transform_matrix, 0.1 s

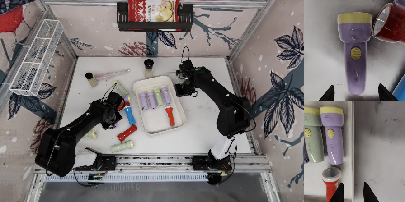R 366 -148 114, 13 16 -98, 26 -96 -12, 28. L 217 238 60, 13 10 -99, 62 -78 1, 59. Camera -90 32 911, 46 -2 -89, 0 -100 2
right matrix: 0.957 0.261 0.129 0.366 0.240 -0.958 0.156 -0.148 0.164 -0.118 -0.979 0.114; gripper: 0.028
left matrix: 0.771 0.623 0.134 0.217 0.615 -0.782 0.099 0.238 0.166 0.006 -0.986 0.060; gripper: 0.059

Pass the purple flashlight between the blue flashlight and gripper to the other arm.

right matrix: 0.957 0.261 0.129 0.366 0.240 -0.958 0.156 -0.148 0.165 -0.118 -0.979 0.114
left matrix: 0.771 0.616 0.160 0.226 0.610 -0.787 0.089 0.236 0.181 0.029 -0.983 0.029; gripper: 0.060
